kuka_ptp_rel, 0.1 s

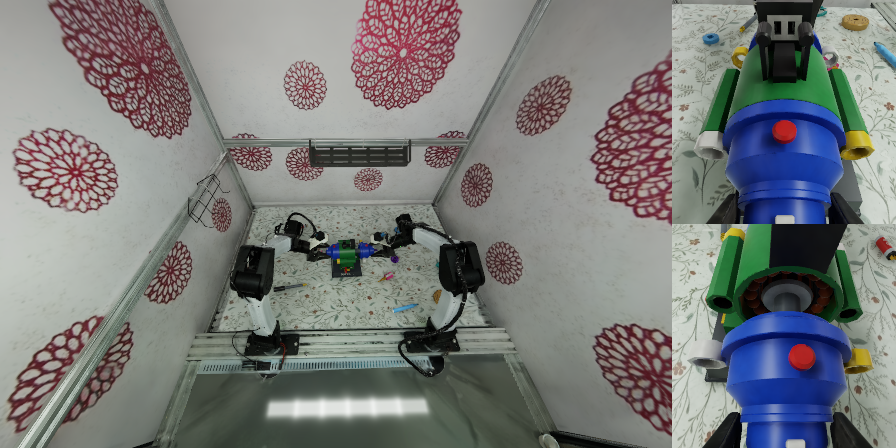R joints 8 108 74 -43 -54 -81, 356 -115 110, 4 81 -58, 99 5 13, 51. L joints -9 108 65 -24 62 64, 350 96 110, 3 -91 -42, -100 -3 0, 51. Camera -137 65 878, 65 -1 -76, -2 -100 0

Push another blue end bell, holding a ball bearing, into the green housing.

R: PTP_REL {A1 0.59, A2 -0.13, A3 -0.27, A4 0.95, A5 0.08, A6 0.93}
R: GRIP(10.5)
L: GRIP(9.9)
